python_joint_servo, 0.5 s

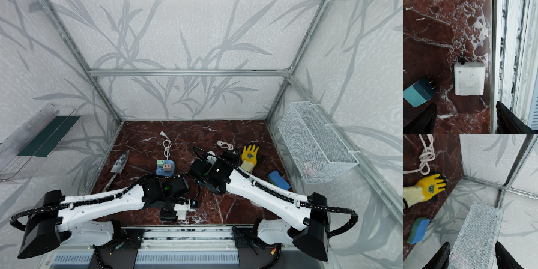R joints 57 81 72 -82 71 -11, 260 -202 280, 78 -53 -32, 38 0 93, 54. L joints -64 82 55 -52 4 28, 103 55 90, -1 -16 -99, -100 5 0, 73. Camera -48 -58 797, 64 0 -77, 0 -100 0
right.servo_j([0.989, 1.416, 1.255, -1.423, 1.232, -0.195])
right.gripper.move(0.054)
left.servo_j([-1.122, 1.439, 0.961, -0.915, 0.073, 0.487])
left.gripper.move(0.073)

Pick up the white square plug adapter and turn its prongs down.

right.servo_j([0.989, 1.416, 1.252, -1.423, 1.232, -0.196])
left.servo_j([-1.151, 1.560, 0.854, -0.681, 0.068, 0.454])
left.gripper.move(0.074)
